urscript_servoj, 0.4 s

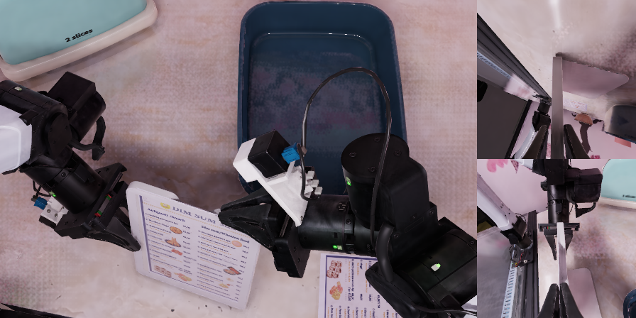R joints 44 68 47 -11 -41 -2, 174 9 227, 3 92 -39, 94 -16 -30, 0. L joints -15 87 50 -67 46 -97, 159 139 94, -32 -64 -70, 94 -15 -29, 14. Camera 8 -28 808, 37 7 -93, 18 -98 0
servoj([0.7661, 1.1792, 0.8219, -0.1906, -0.7078, -0.0419]) # right
rq_move(255) # right
servoj([-0.2661, 1.5172, 0.8790, -1.1636, 0.8001, -1.6878]) # left
rq_move(213) # left

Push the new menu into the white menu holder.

servoj([0.7766, 1.1857, 0.8172, -0.1802, -0.6965, -0.0397]) # right
servoj([-0.2674, 1.5157, 0.8819, -1.1673, 0.7756, -1.6930]) # left
rq_move(255) # left
